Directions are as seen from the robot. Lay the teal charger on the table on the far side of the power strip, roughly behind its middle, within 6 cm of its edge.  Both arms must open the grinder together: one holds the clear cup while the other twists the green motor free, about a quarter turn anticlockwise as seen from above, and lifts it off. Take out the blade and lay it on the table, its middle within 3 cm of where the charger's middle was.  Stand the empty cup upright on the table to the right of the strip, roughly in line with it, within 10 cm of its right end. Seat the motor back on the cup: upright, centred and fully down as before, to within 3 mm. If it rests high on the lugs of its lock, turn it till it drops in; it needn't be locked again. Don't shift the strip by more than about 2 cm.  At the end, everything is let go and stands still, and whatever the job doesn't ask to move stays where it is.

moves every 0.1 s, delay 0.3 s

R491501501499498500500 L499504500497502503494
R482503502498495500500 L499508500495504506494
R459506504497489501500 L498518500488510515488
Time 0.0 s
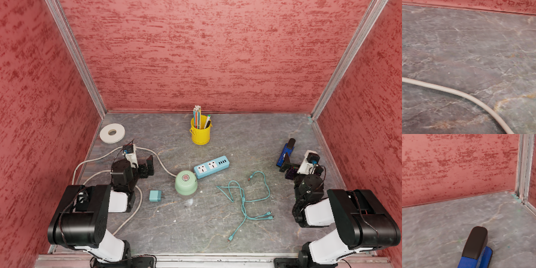C550 R602680378522506597597504478096 L441694385505536593599489498096

R439508505495484501500 L496524501483515522488
R425509502494481501500 L496528499479521526488
R422509499494481501500 L497534492475526528491
R423508493494482501500 L499538482472531527495
R424508488494482500500 L501537474470534525500
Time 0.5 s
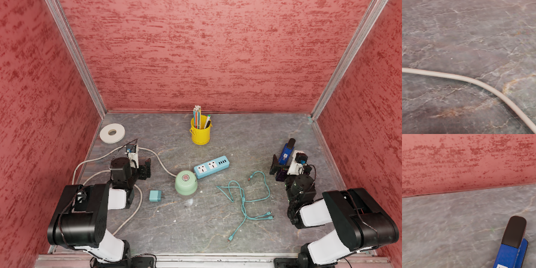C550 R583684379503512599600503496096 L439699386507548587599505489077

R426510480493482499500 L503532466471538521500
R428510475493483498500 L505527461471541518500
R430511468493483497500 L508519454473544513500
R432509465494483497500 L511512448473546508500
R437508459494483496500 L515501442476548502500
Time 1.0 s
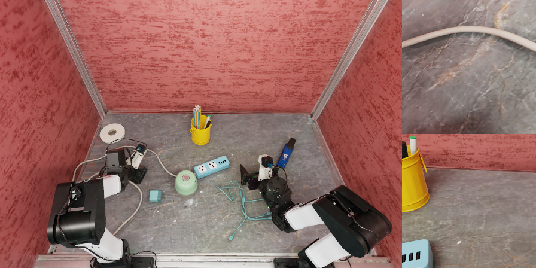C550 R549688371472520594596503528096 L436708380515575564583526450072

R439508455495483496500 L517492438477549497500
R447508453496485495500 L521482436480547491500
R453506454496486496500 L523475437483545487500
R464505461497490496500 L524472442486538484500
R472504468498492497500 L524470447488532482500
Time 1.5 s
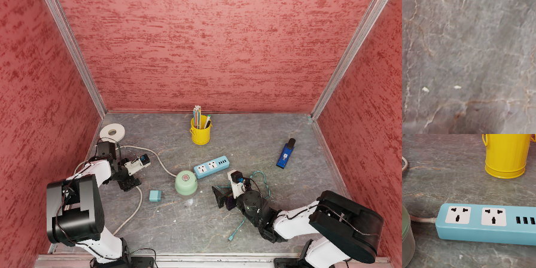C550 R521692351446529579583501556096 L436706366532590531543515411072

R482502479499496498500 L522475458490524484500
R488500488499498499500 L519479467492517486500
R493498496 L516485476493511488500
R495496501 L512489483494506490500
R496495502 L509491488495503492500
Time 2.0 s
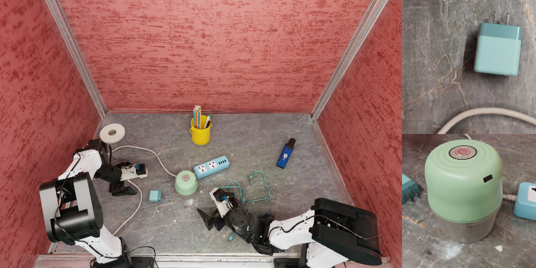C550 R510694337436535569573499568096 L440698354548587508509504400072

R496494503 L508492491496501493500
R496494503 L508493492496500493500
R495494503 L507493493496499493500
R495493503 L507493493496499494500
R495493503 L507493493496499494500
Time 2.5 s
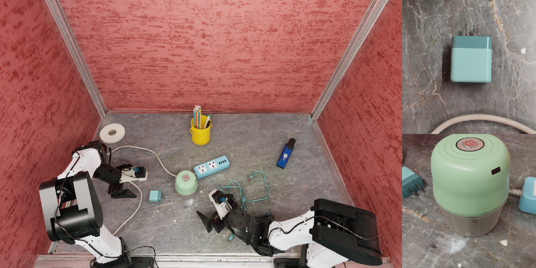C550 R510695336436536568573499569096 L441697351551586504503503400072

R496494503 L507493493496500494500
R496494503 L507493493496500494500
R496494503 L507493493496500494500
R496494503 L507493493496499494500
R496494503 L507493493496499494500
R496494503 L507494493496499494500
R496495502 L506494494496499495500
R497497501 L505495494496499495500
L505495495496500496500
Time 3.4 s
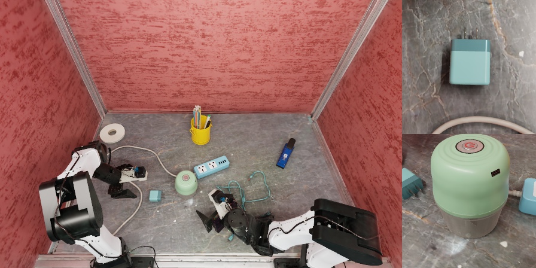C550 R510694337436535569573500568096 L442696351552585504504502400072

L505495495497500496500
L505495495497500496500
L505495494497500496500
L505495494497500496500
L505495494497499496500
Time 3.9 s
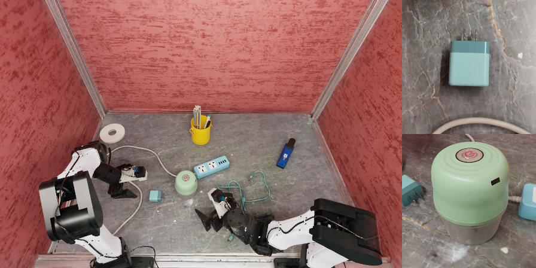C550 R509693337437534569574500567096 L442696351552585503504502400072

L505495494497499496500
L505495494497499496500
L505495494497499496500
L508499495497500496500
L510504496497500497500
L517516499497502497500
L523528500498503498500
L528536502498504498500
L527538505
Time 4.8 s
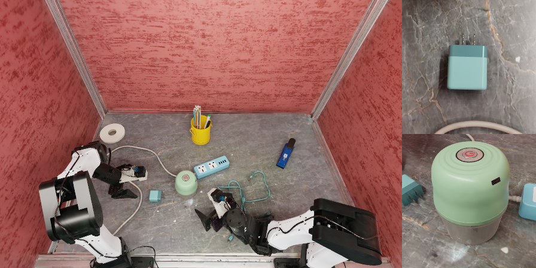C550 R509693337437534569574500567096 L444696350554584503503501400072

L522534508
L520531508
L516525507
L515522507
L511517505
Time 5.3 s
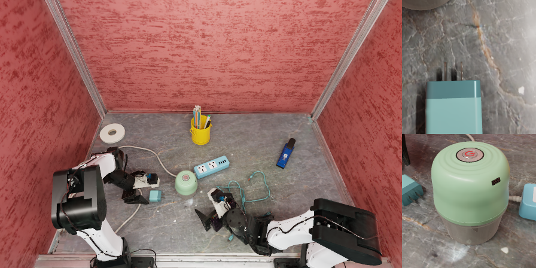C550 R509693337437534569574500567096 L453709349555583497498497400072

L509514504
L507511503
L506508501
L505506500
L504505498
